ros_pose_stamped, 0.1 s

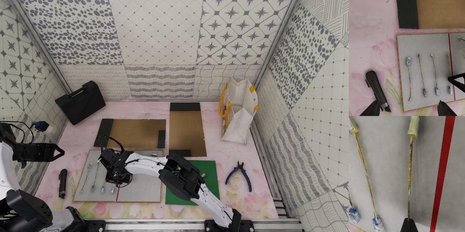R 198 199 27, 0 42 -91, -3 -91 -42, 1. L 236 400 229, 42 -25 -87, -11 -97 22, 63. Camera -116 -79 896, 63 0 -77, 0 -100 0
right_pose: {position: {x: 0.1977, y: 0.1993, z: 0.0274}, orientation: {x: -0.977, y: 0.015, z: 0.005, w: 0.213}}
right_gripper: {position: 0.0008}
left_pose: {position: {x: 0.2361, y: 0.3996, z: 0.2293}, orientation: {x: 0.967, y: -0.031, z: 0.222, w: 0.121}}
left_gripper: {position: 0.0629}

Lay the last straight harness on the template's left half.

right_pose: {position: {x: 0.1993, y: 0.2013, z: 0.0283}, orientation: {x: -0.976, y: 0.016, z: 0.002, w: 0.218}}
right_gripper: {position: 0.0000}
left_pose: {position: {x: 0.2363, y: 0.3995, z: 0.2293}, orientation: {x: 0.967, y: -0.031, z: 0.222, w: 0.121}}
left_gripper: {position: 0.0624}
